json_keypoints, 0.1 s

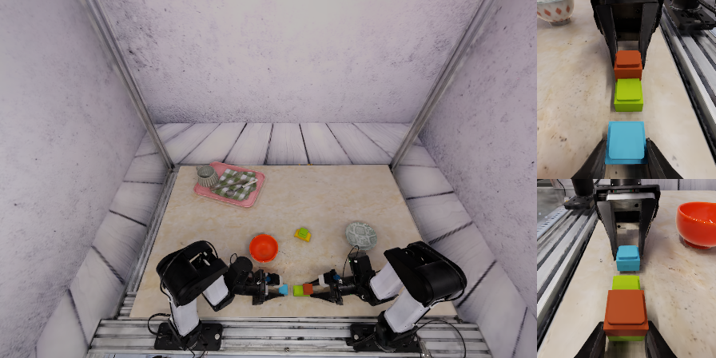R 139 -101 25, -2 94 -35, 100 2 0, 30. L 139 19 21, 3 -89 -44, -100 -2 -3, 31. Camera -95 51 895, 65 1 -76, 1 -100 0
{"right": {"points": [140.7, -213.4, 67.4, 113.5, -101.5, 25.2, 163.9, -100.7, 25.0]}, "left": {"points": [134.9, 126.7, 74.8, 113.8, 18.8, 20.5, 164.4, 19.8, 22.3]}}

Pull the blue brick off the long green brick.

{"right": {"points": [140.7, -213.4, 67.4, 128.6, -101.3, 25.1, 148.6, -101.0, 25.1]}, "left": {"points": [134.9, 129.1, 69.5, 127.2, 21.9, 15.2, 147.2, 22.3, 15.2]}}
